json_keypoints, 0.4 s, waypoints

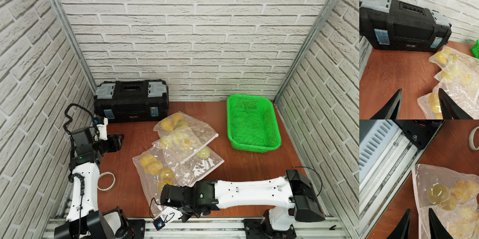R 63 85 125, 16 37 -91, 74 56 36, 29. L 328 345 202, 81 -23 -54, -9 -96 27, 59. Camera -127 67 883, 63 -1 -78, -1 -100 0
{"right": {"points": [43.7, 40.0, 234.9, 44.9, 71.1, 116.4, 81.3, 98.6, 134.1]}, "left": {"points": [231.1, 372.0, 266.5, 325.0, 306.8, 212.5, 331.9, 382.7, 191.0]}}

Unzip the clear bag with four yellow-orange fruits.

{"right": {"points": [35.0, 80.2, 197.4, 31.4, 104.7, 77.6, 63.3, 137.2, 92.9]}, "left": {"points": [213.4, 374.5, 302.6, 282.1, 280.2, 254.1, 298.3, 345.9, 213.5]}}
